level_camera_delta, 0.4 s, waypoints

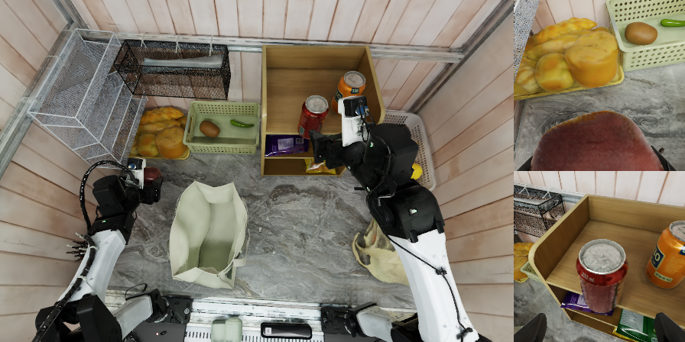R 168 485 331, -28 38 88, 95 0 30, 87. L -360 769 334, 7 57 82, 98 10 -16, 78. Camera 930, 0 91 42, 100 0 0

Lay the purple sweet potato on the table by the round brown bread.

R500500500500500500501 L476576529467470485496
